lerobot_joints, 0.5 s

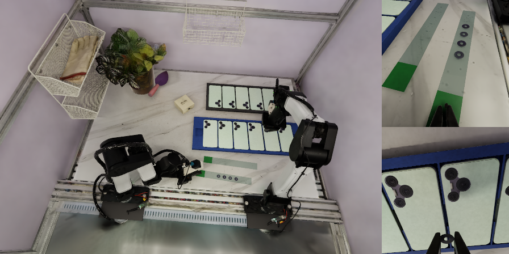R joints -4 106 79 -62 0 2, 340 -323 72, 1 0 -100, -10 -100 0, 13. L joints -60 100 9 60 17 11, 118 -3 14, 16 -86 -49, -98 -18 -1, 2. Camera -158 34 919, 49 1 -87, 7 -100 2
{"right_j1.pos": -4.0, "right_j2.pos": 106.0, "right_j3.pos": 79.0, "right_j4.pos": -62.2, "right_j5.pos": 0.4, "right_j6.pos": 2.4, "right_grip.pos": 15, "left_j1.pos": -60.4, "left_j2.pos": 100.5, "left_j3.pos": 9.4, "left_j4.pos": 60.0, "left_j5.pos": 16.7, "left_j6.pos": 10.7, "left_grip.pos": 3}

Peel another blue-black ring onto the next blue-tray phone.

{"right_j1.pos": -6.8, "right_j2.pos": 113.4, "right_j3.pos": 88.0, "right_j4.pos": -64.3, "right_j5.pos": -0.2, "right_j6.pos": -1.6, "right_grip.pos": 7, "left_j1.pos": -60.1, "left_j2.pos": 99.8, "left_j3.pos": 9.7, "left_j4.pos": 57.3, "left_j5.pos": 16.9, "left_j6.pos": 10.7, "left_grip.pos": 4}
